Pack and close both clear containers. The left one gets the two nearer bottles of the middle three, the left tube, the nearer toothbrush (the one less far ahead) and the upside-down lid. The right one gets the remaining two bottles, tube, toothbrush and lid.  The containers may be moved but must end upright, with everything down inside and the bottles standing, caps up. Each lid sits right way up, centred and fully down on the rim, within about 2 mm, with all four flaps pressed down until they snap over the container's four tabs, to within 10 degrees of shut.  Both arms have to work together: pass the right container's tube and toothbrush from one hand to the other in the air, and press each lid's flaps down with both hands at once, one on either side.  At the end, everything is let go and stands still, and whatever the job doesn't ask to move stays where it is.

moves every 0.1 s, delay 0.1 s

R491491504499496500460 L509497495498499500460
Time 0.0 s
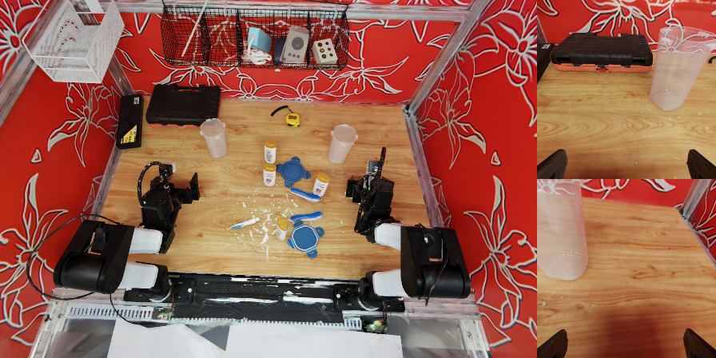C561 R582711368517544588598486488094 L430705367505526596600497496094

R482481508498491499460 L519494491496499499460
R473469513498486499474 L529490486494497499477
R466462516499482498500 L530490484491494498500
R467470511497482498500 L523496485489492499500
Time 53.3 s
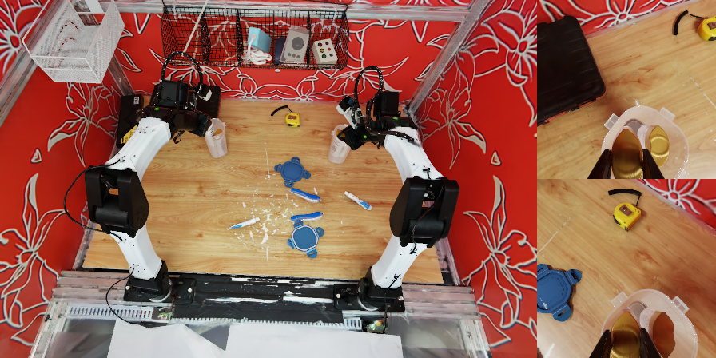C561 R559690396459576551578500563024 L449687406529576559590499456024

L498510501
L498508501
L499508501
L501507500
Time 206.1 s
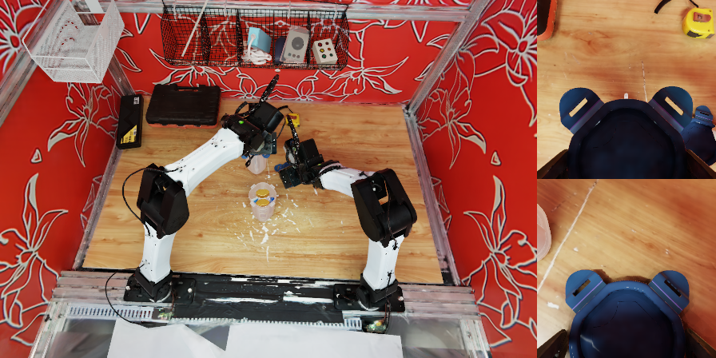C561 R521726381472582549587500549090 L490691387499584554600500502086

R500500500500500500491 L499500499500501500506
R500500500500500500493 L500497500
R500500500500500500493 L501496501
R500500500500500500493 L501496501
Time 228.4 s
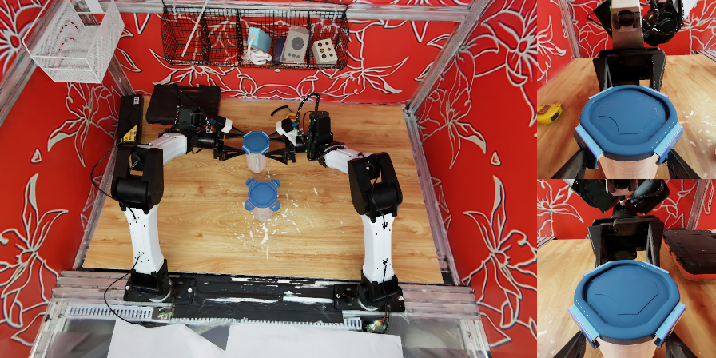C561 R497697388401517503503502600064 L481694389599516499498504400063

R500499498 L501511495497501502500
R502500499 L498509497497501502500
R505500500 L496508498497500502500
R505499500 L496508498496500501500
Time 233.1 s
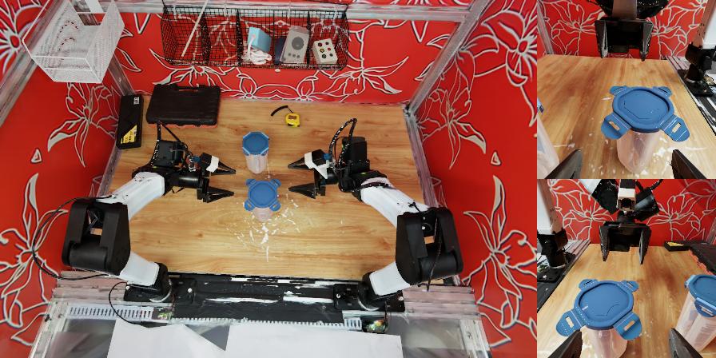C561 R514680349401516500499497600070 L476685347598518498498497400069

R491510485496501498500 L514490491504498499500
R489514486496501498500 L515494490504499500500
R491512488496501498500 L513490493505499500500
R493508492497502498500 L509487498507499499500
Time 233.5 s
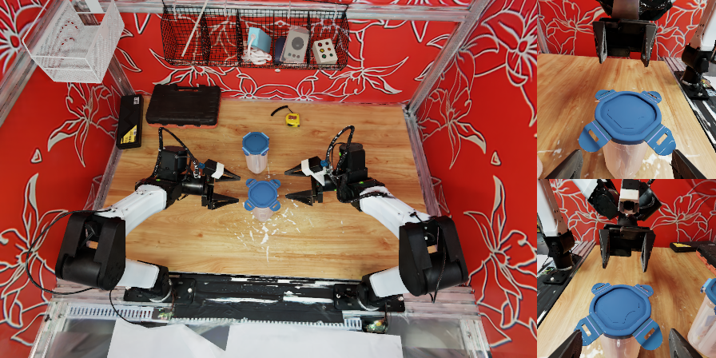C561 R511681344401516499498498600070 L480685343598519498499495400069

R494508496498502499500 L508489499506499499500
R493511496498502498500 L508492499506499499500
R492513496497501498500 L510493499506500499500
R491514497497501498500 L510494499506500499500
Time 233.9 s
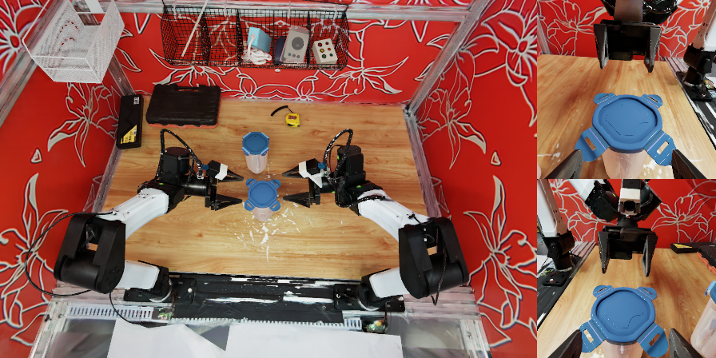C561 R509681343401515499499497600070 L482685343598519499500496400069

R491516498497501498500 L509494501505500499500
R494517498496502498500 L507494501505500499500
R496517498495502497500 L504494501504500499500
R498515498495502497500 L503495500504500499500
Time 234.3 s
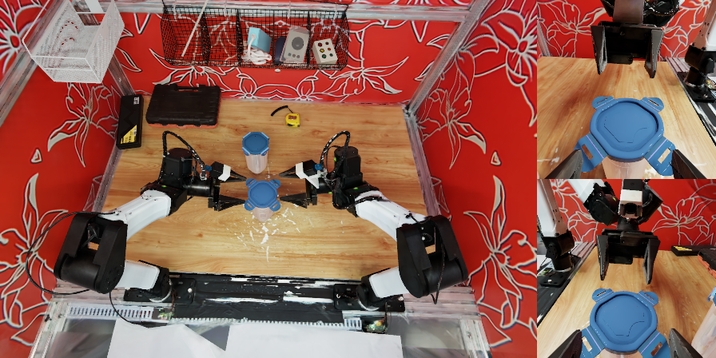C561 R508681343401515499498495600070 L483685342598519500500498400069

R497514498495501497500 L503495500503500499500
R498514498495501497500 L503495500503500499500
R498514498495501498500 L503495500503500500500
R498513498495501498500 L502495499503500500500
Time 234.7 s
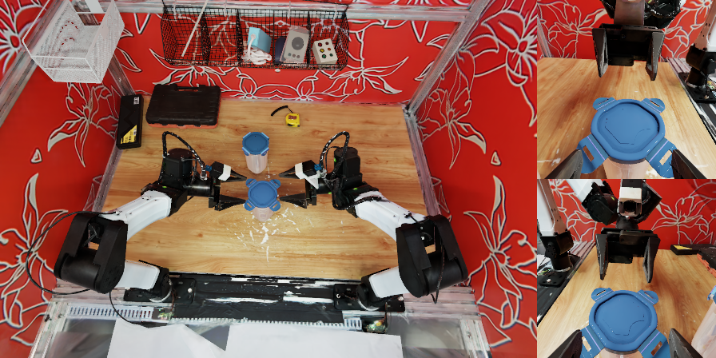C561 R507682343401515499499496600070 L484685343598518500501498400069

R499510499496501498500 L501496499
R499504500 L500496499
L500496499
L500496499
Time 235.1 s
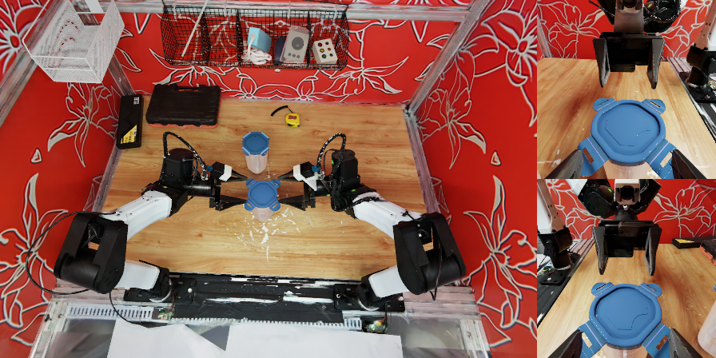C561 R507685342401517500500500600070 L484685343598518501501499400069

L500497499
hold
hold
hold
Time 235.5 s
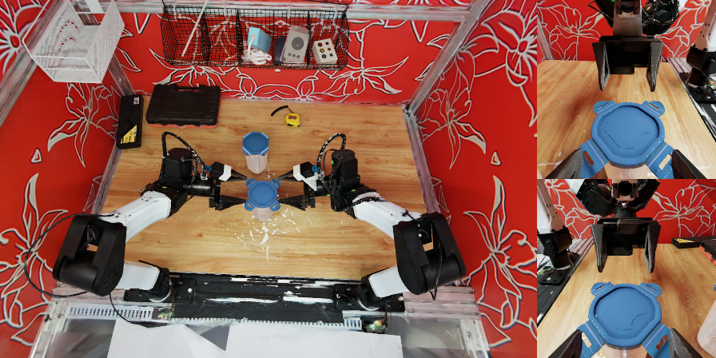C561 R507685342401517500500500600070 L484684342598518501501500400069

hold
R500502500501501500500 L501504500501502500500
R499505501501502501500 L501507500502504499500
R499509500 L502510500502504499500
R499511500 L502513501501504499500
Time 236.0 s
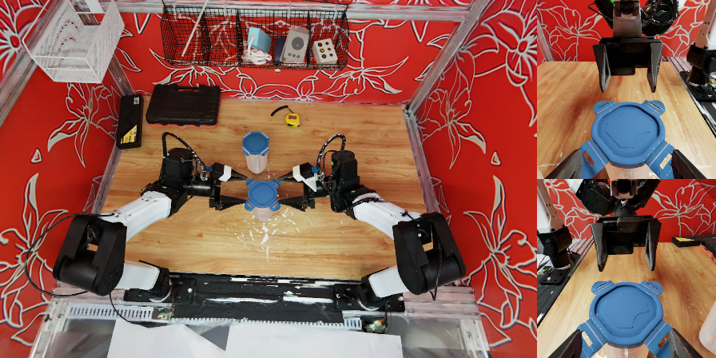C561 R507686342402517500501501600070 L484685343598518500500502400069

R499510501 L502514500500503499500
R499509501503501501500 L501514499
R499509502503501501500 L501515498
R499509502503501501500 L501515498
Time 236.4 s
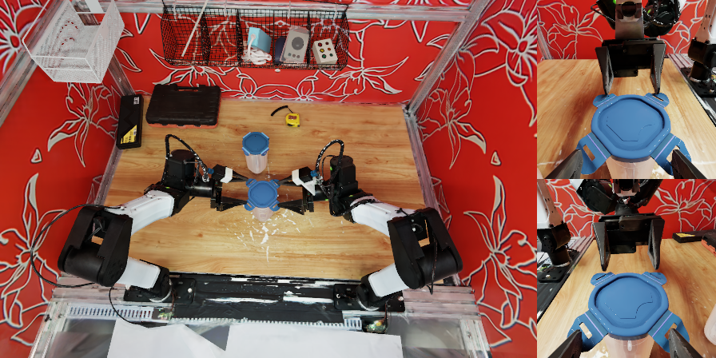C561 R507690341402517501501502600070 L485688343598518500499503400069

R499506502503501501500 L501511498
R500505502503501501500 L501510498
R499505502503500501500 L501510498
R500505502 L501510498
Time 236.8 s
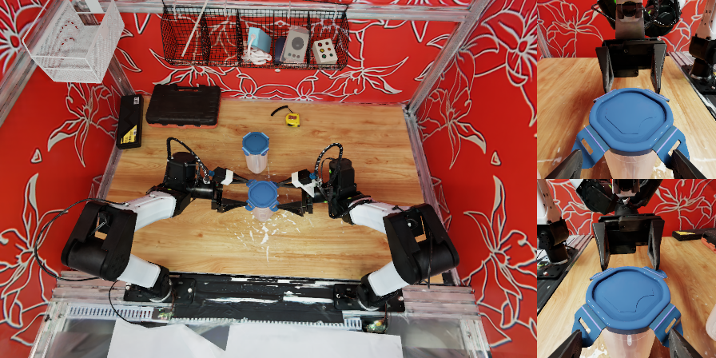C561 R507693342402517501502502600070 L485691343598518500499503400069

R500507501502500500493 L501512497498502500493
R500507500502500500493 L501512497497502500493
R500507500 L501512497497502500500
R500505500 L500511497497502500500
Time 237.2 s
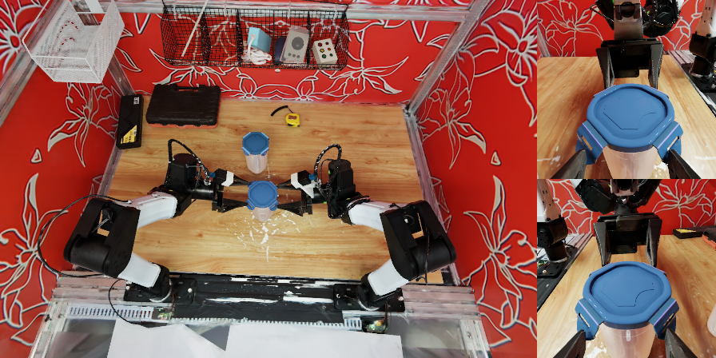C561 R507695342402518501502503600064 L485693343598518500499503400063

R500502501 L500508497498502499500
R500500501503500501500 L500506497
R500500501503500501500 L500505498
R500500501503500501500 L500505498497502500500
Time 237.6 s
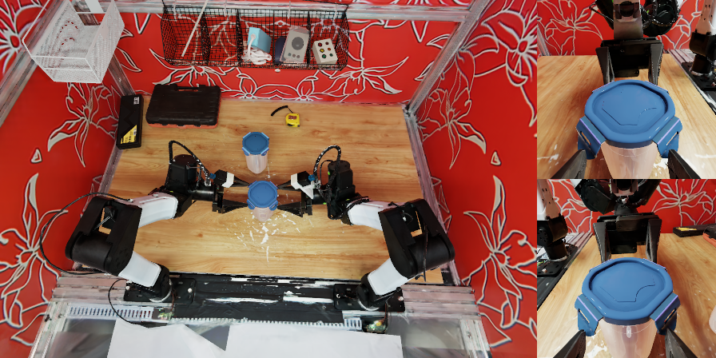C561 R507696342402518501502503600064 L485694343598518500499503400063

L500505498497502500500
L500504498497502500500
L500502499
hold
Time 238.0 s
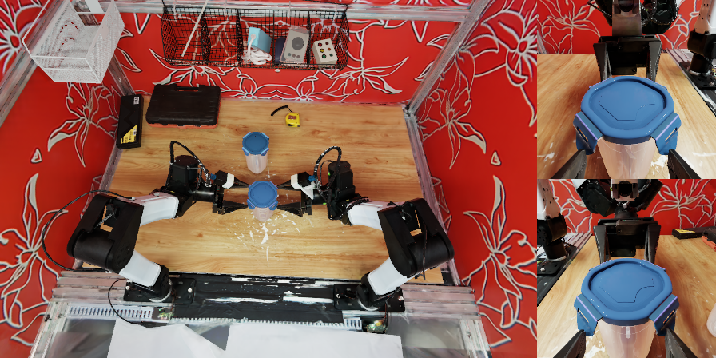C561 R506696342402517502502501600064 L485696342598518498498501400063

hold
L501498501
L501498502
L500498502
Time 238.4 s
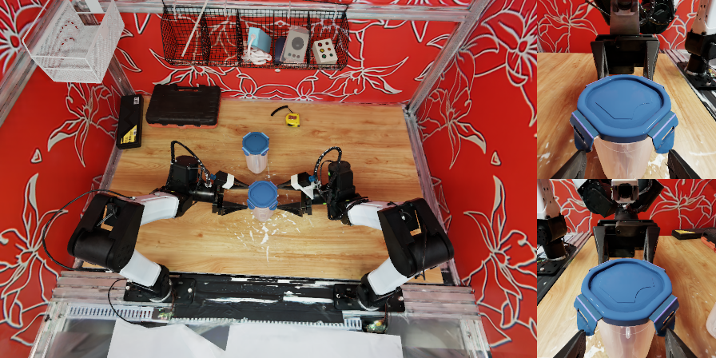C561 R506696342401517502502500600064 L485696342598518497497500400063

hold
hold
hold
hold
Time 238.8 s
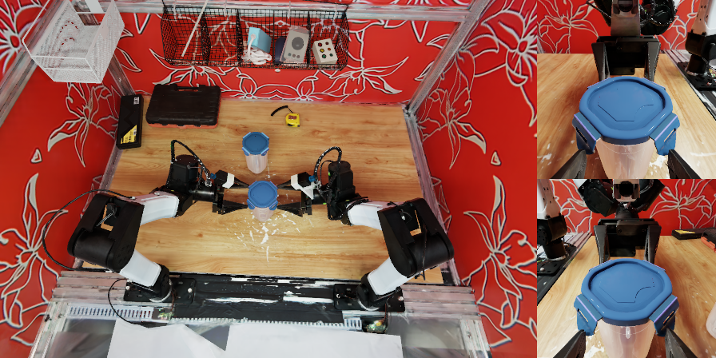C561 R506696342401517502502500600064 L485695342598518497497500400063

R498500501 L502500501
R497500501500501500500 L503501501
R496500501 L504501502
R495499501 L505501503
R494500501 L506500503
R493500501 L506500503
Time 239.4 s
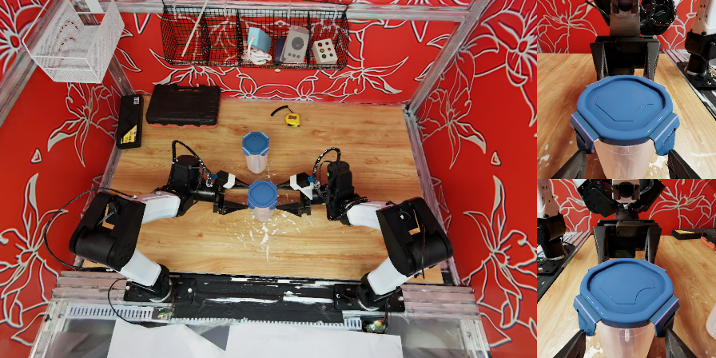C561 R506696342402517502502500600064 L486696342598518496496500400063

R491500501 L508500503
R490500500 L510500502
R489499500 L511500502
R492498502 L508500504
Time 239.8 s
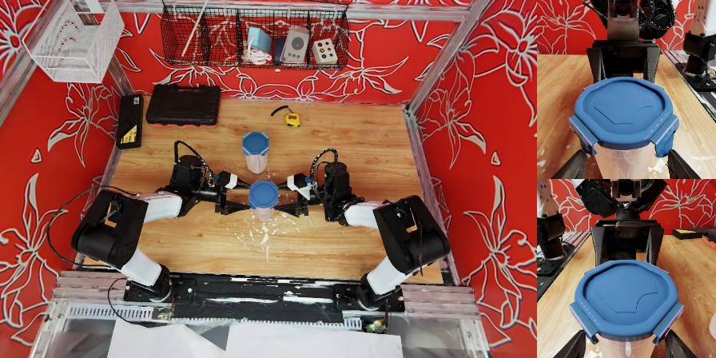C561 R504697342402517502502500600064 L487696342598518494494500400063

R490498500 L508500505502497500500
R489498499 L509501504
R491498500 L508501501
R492498499 L507501499
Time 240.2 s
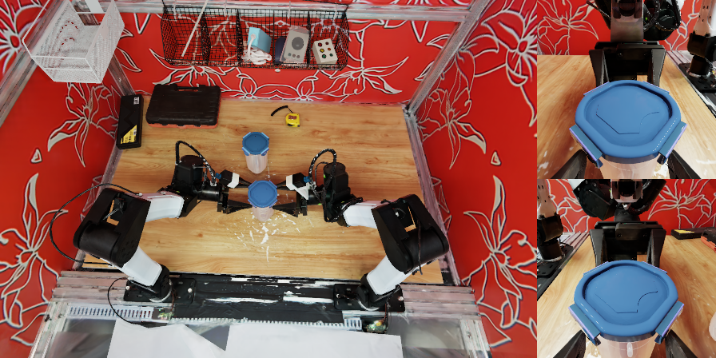C561 R503697342402517503503500600064 L488696343598517496496501400063

R492498498 L506501498
R492498498 L506501498
R492498498 L506501497
R492498498 L506501497
R492498498 L506501497
R492498498 L506501497
R496498498 L503501497
R499498498 L499501497
R504498498 L494502497
R509499498 L489502497
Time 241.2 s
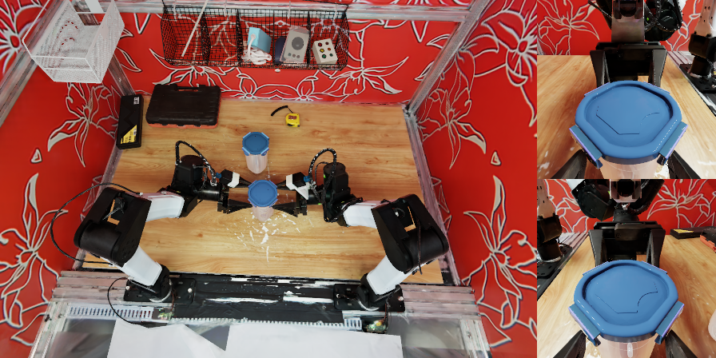C561 R503697342402517503504500600064 L488696343598517497497501400063

R513499498 L485502497
R516498498 L483501497
R520495498500501499500 L479499497500498502500
R522493497500502498500 L477497497501497503500
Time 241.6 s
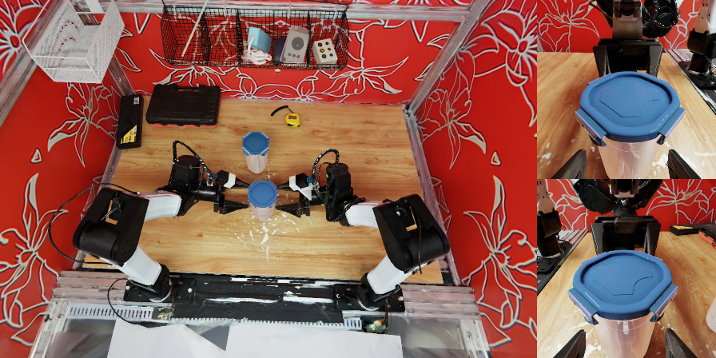C561 R506699343402519504505501600064 L485698343598518497497500400063

R526493500499507495517 L468497502501491507517
R528497504497512491517 L462498506500486510517
R521500503497511492510 L469501505499488509509
R518502505496512491500 L472504506498488510500
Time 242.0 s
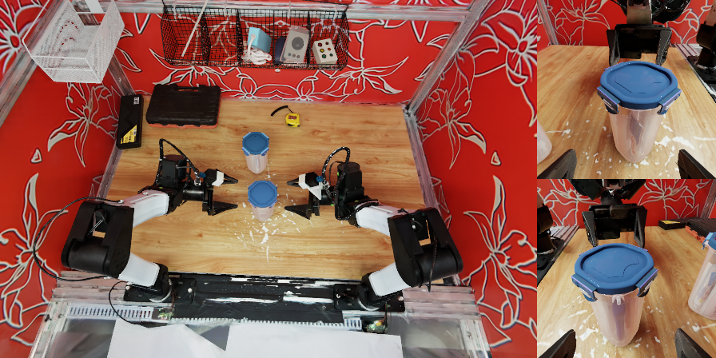C561 R514697344403523512513500599080 L475696345597523506506501400079

R516504505496511491500 L474506506497489510500
R516502507497511491500 L472504507497488510500
R514499507498511493500 L475501507498489509500
R512498507499509494500 L480501505498491508500
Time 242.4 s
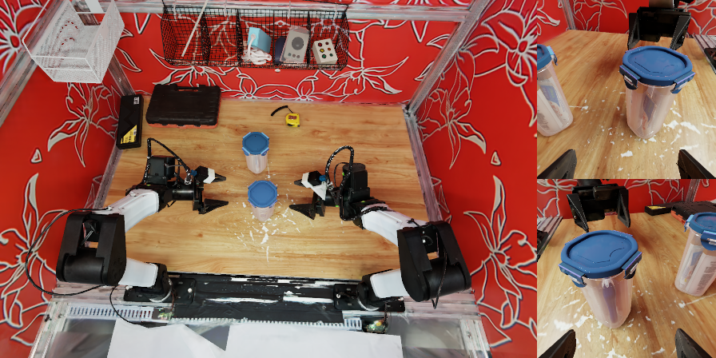C561 R518698345407531521523502597080 L468696348594530516517500401079

R511497507499508495500 L483502504498492507500
R511496508499507495500 L486501504499493506500
R511494508500507496500 L487500505500493506500
R510491509501507496500 L487499505500493506500
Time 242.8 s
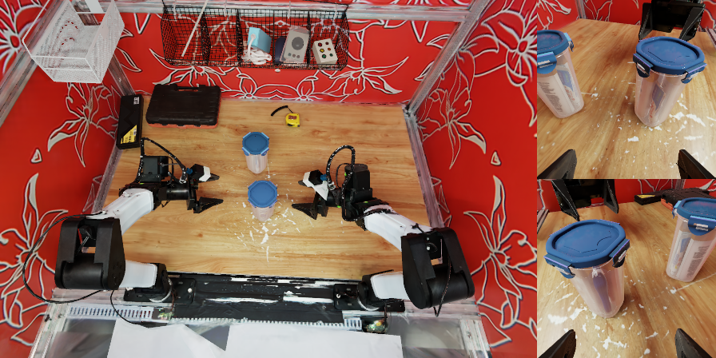C561 R521700346411537526530503595080 L463697349591535521523498403079

R510489510502506497500 L487498506500493506500
R509488511502506497500 L487498506500493506500
R507488509502504498500 L490498505501495505500
R504488507503503499500 L493499503501496504500
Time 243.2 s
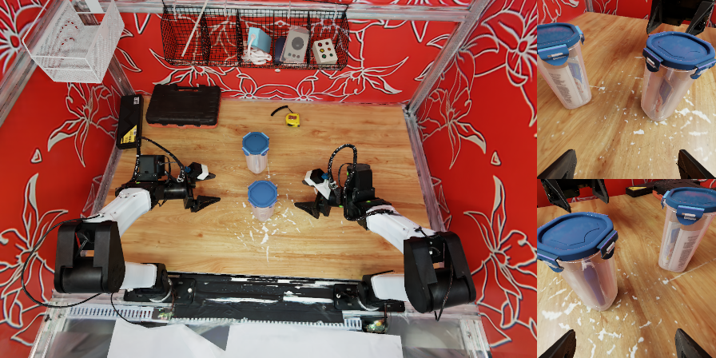C561 R524700347414541530535503594080 L461697350589539525527498404079

R503487506503502500500 L495499502501497503500
R502487505503502500500 L495498502501497503500
R502487505503501500500 L495498502501498502500
R502487505504501500500 L496498502501498502500
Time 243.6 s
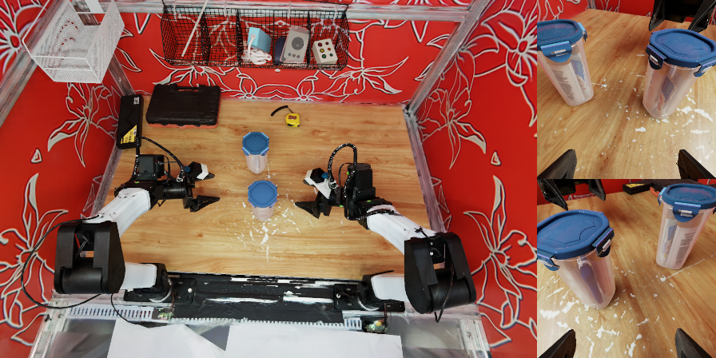C561 R524700348415542531536503593080 L460697351588540526529498404079

R501488505503501501500 L497497502
R501493503 L498498501
R500498501
hold
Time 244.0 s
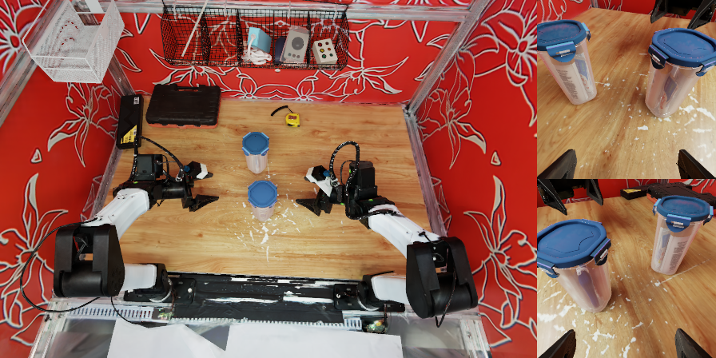C561 R524697349415540533537500593080 L459696351587541527530500405079

hold
hold
hold
R495500514501496502484 L502501514501503498485
R491501528502493505484 L504502528502506495485
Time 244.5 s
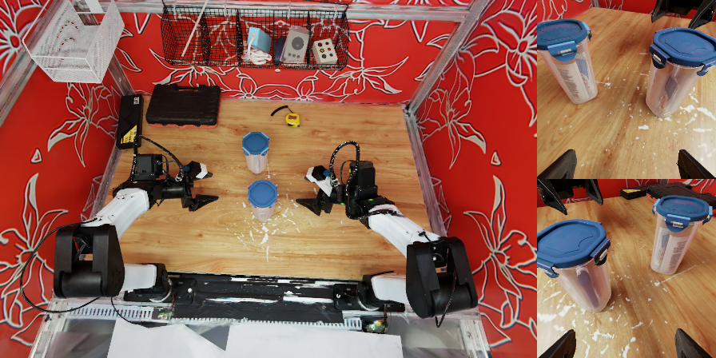C561 R524697349415540533537500593077 L459696351587541527530500405076

R491502526502493505491 L505503525502506495491
R489502526502490506500 L506502526502509493500
R486497527503487508500 L507499527503512491500
R483495537504484509500 L508498537503514490500
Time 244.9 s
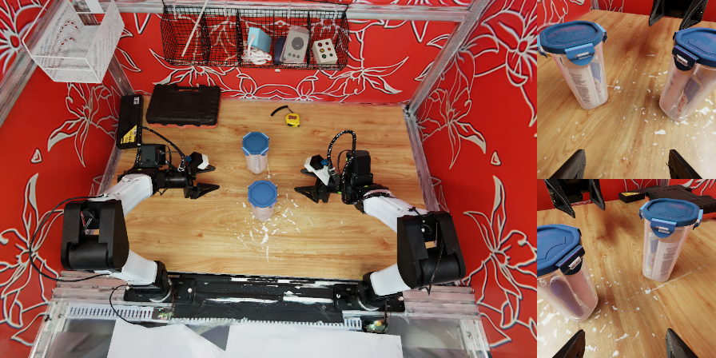C561 R522698359412538529532502595065 L460697361589539524526501403064

R487500524503487508500 L507500524501512491500
R487502520501487508500 L509500519500511491500
R485503520500486508500 L511499519498512490500
R482502531500485508500 L512500528498513489500
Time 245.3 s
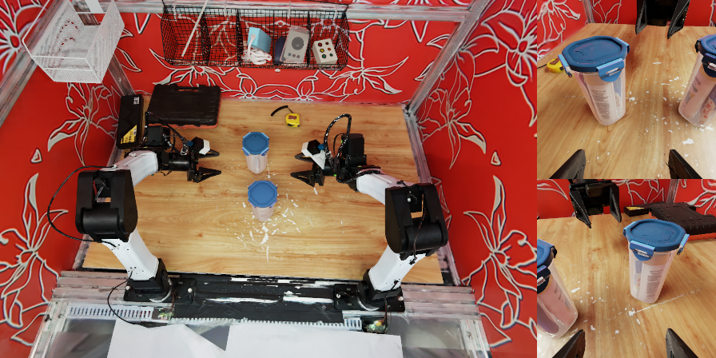C561 R519696371407531521522499597065 L461697374593534516516504401064

R486505520499488506500 L511502517497510491500
R485508515497488507500 L515502512495510490500
R483509513496487507500 L520501510494510489500
R482509517497488507500 L521501515495510489500
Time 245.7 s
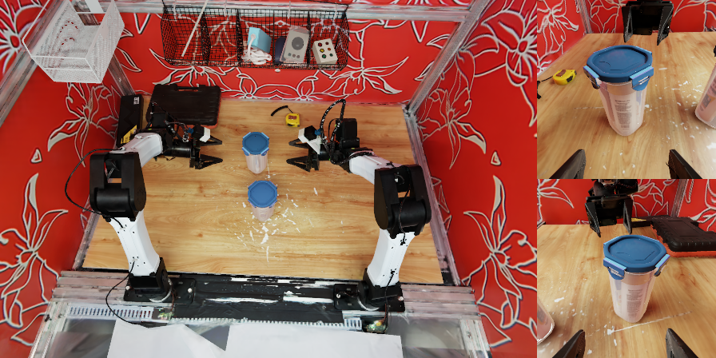C561 R515695383404525514513497599065 L463696384595528510508506401064

R480511510496489507500 L523503508495508490500
R478511500496489506500 L523503500494507491500
R479509496496490505500 L520504496493506492500
R480508495497493504500 L520504498494504493500
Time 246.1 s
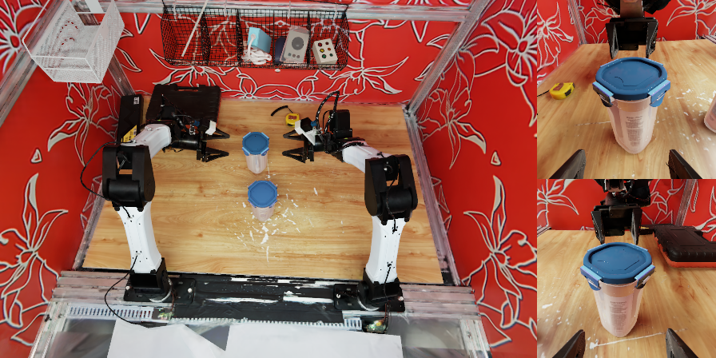C561 R511695389402520507506497600065 L468695389597523503502506400064

R483508493496495503500 L518505497494503494500
R484509493496496502500 L517506496494502495500
R485511493496496502500 L516505494494502496500
R485513494496497501500 L515504494495502496500
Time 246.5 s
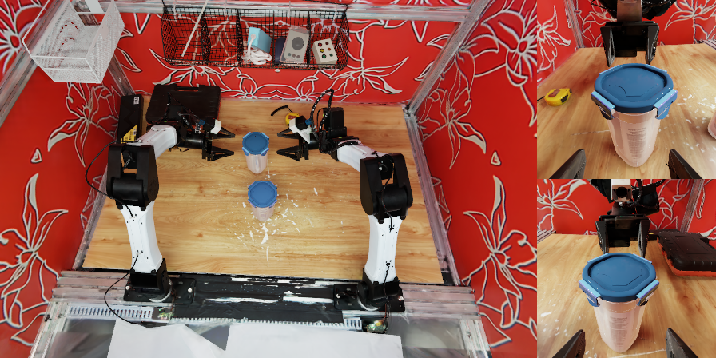C561 R506694389402518504503496600065 L472696390598521502500505400064

R486514495496497501500 L514501494496502496500
R486514495496498500500 L514500494496502497500
R488514496497498500500 L513499493497502497500
R491514497497499500500 L510497493497502497500
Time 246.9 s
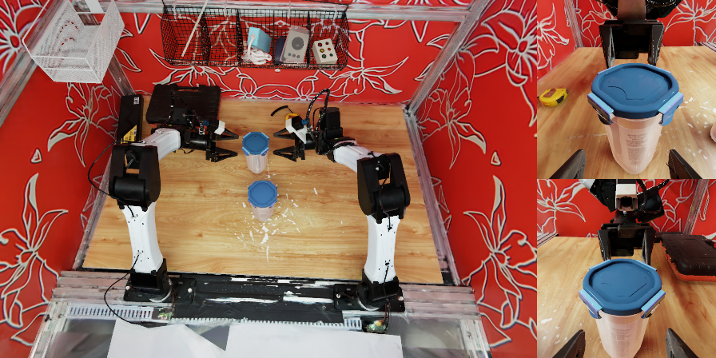C561 R503694388401517502502497600065 L475697390598520501501503400064

R494515498497499500500 L507498492497502497500
R495516498497499499500 L506496493498502498500
R496518497497499499500 L506496492498502498500
R496518497497499499500 L506497492498502498500
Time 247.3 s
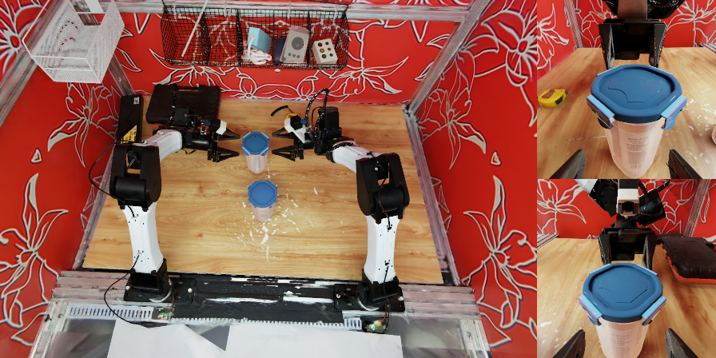C561 R503693389401516502501497600065 L476698390598520501501502400064

R496515497497499499500 L505497493499502498500
R497509497 L503496495
R499504498 L501497497
L500498498
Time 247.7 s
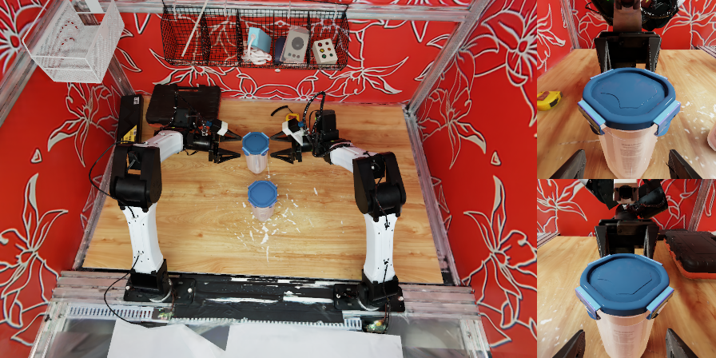C561 R501697388401517501500500600065 L477697388598519499499501400064

hold
hold
hold
hold
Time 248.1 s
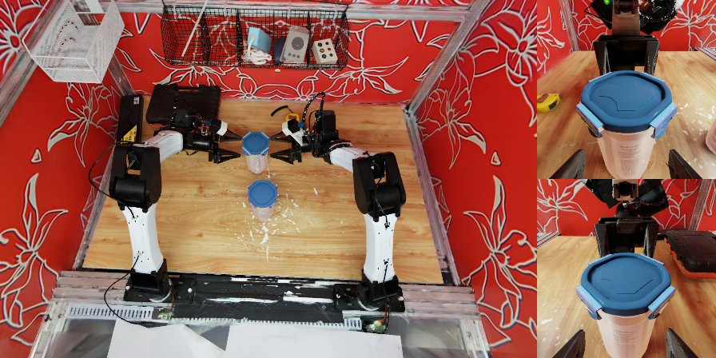C561 R501697388401517500500500600065 L477697388598518499499501400064

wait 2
R497500501 L503500501
R494500501500501500500 L507500502
R491500501 L510500502
R488500500 L512499502
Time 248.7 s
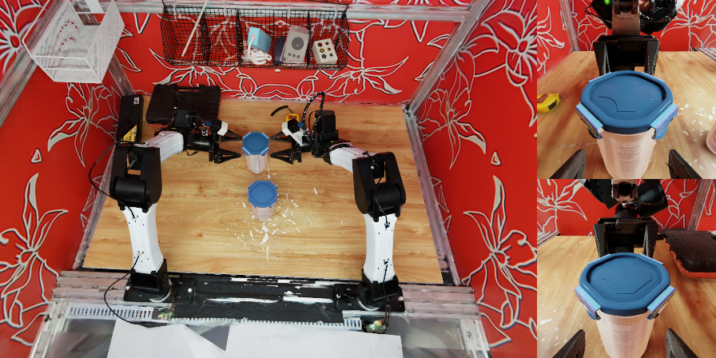C561 R501697388401517501501499600065 L478697388598518499498501400064

R488500499 L511499503500500500500
R489501500 L509499504
R491501501 L507500505
R492501501 L507501504
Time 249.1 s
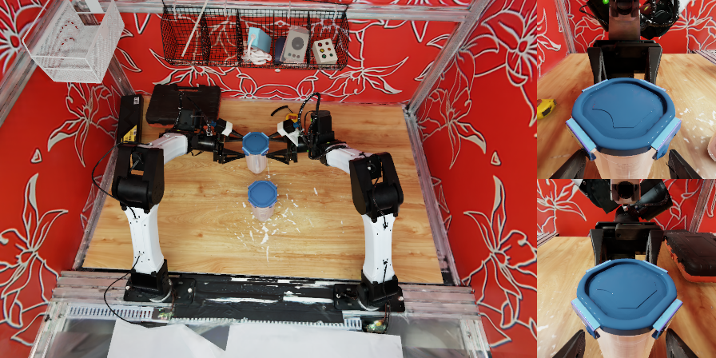C561 R498697388401517501501499600065 L481696388599517497497501400064

R492500501 L508502504
R491499501 L509502503
R490499501 L510503502
R488500500 L512504500
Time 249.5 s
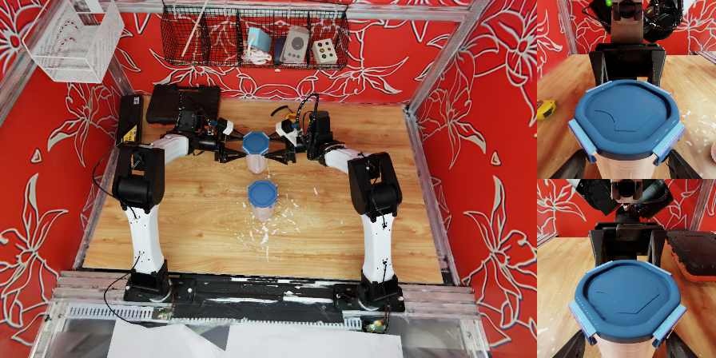C561 R497697388401517501501501600065 L482696388599516498498500400064

R489500500 L511504500
R489500500 L511503499
R489500500 L511503499
R490500499 L511503499
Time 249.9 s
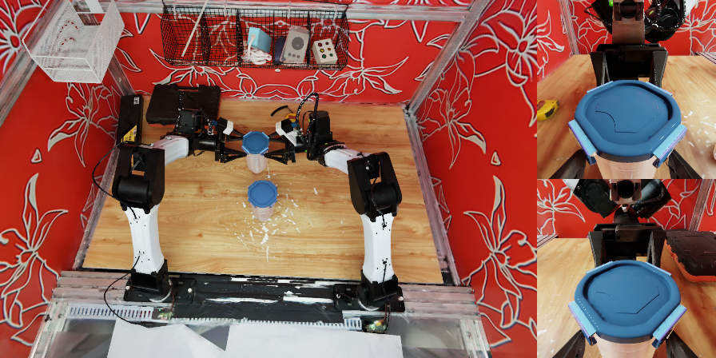C561 R496697388401517501502501600065 L482696389599516499499500400064

R490500499 L511503499
R490500499 L511503498
R490499499 L511503498
R490499498 L511503498
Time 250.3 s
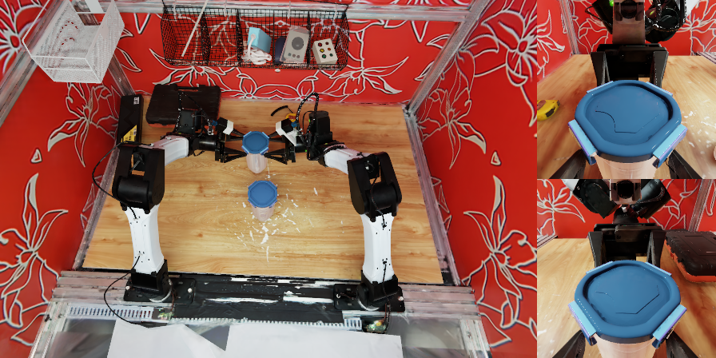C561 R496697388401517501502501600065 L482696389599516499499500400064

R493500498 L507503498
R497499498 L504503498
R501500498 L500503498
R506500499 L495502498
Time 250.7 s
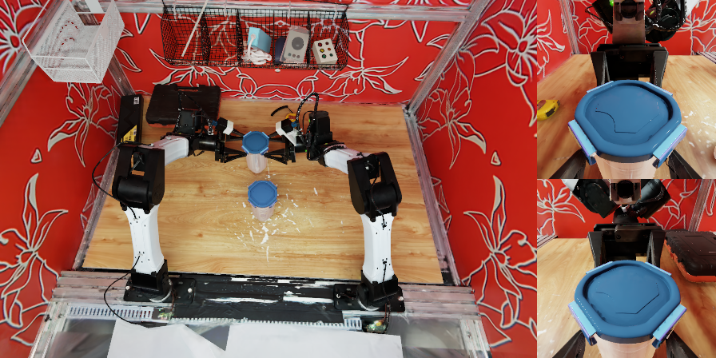C561 R496697388401517501502501600065 L482696389599516499499501400064

R510500499 L491502498
R515500500 L487502499
R518500500 L484502499
R521499500 L482502500
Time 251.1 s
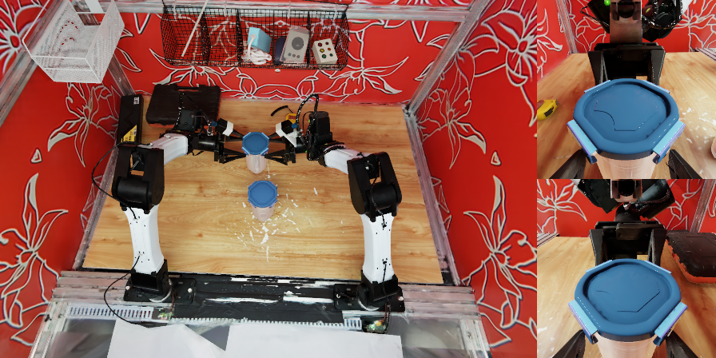C561 R497698387401517501500500600065 L482696388598518498498502400064

R529496500499504497500 L476502501498497502500
R535494498499507496500 L470502502499493504500
R543490494499512492516 L466503499498488507516
R545483493501515490516 L464503496499484511516
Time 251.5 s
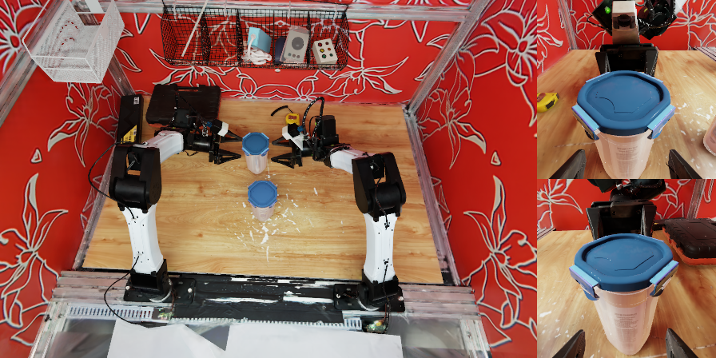C561 R504703387402521504505504600068 L476697387598519500500500400067

R536479496504513492509 L472502498500485510509
R531481495504512492500 L475501502500486510500
R527487495502511493500 L476504504499486510500
R527491493500511493500 L475506503498486510500
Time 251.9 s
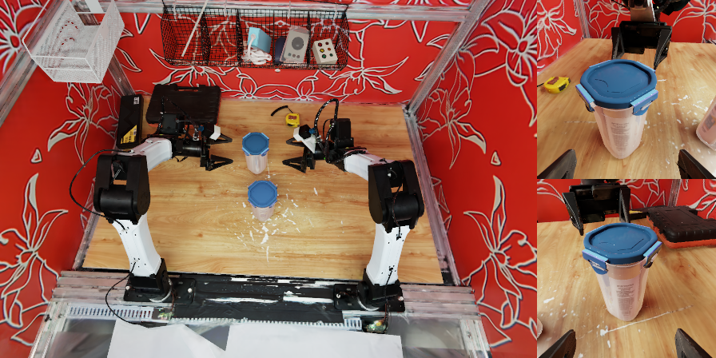C561 R514700384406530517519502598080 L470695383596527511511500401079

R526488495501510494500 L476506503498487509500
R521486497501508495500 L480505505499489507500
R518486498502507496500 L482505506498490506500
R516487498501507497500 L484505506498491506500
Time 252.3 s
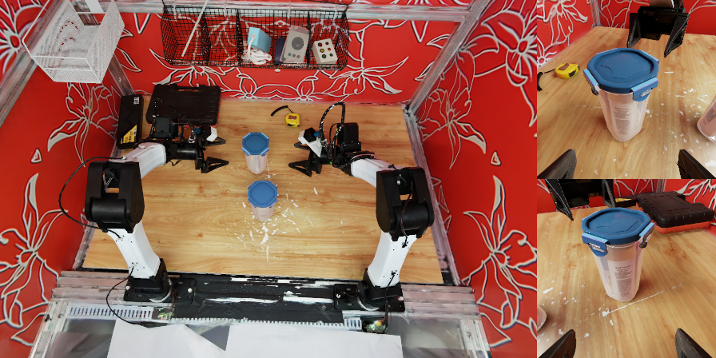C561 R519700382410536525527502596080 L466695382592533518519500402079

R517488496501507497500 L484504506499491506500
R517487497501507497500 L484503505499491506500
R517486498501507498500 L484504504499491506500
R515486498501506498500 L485504505499492505500
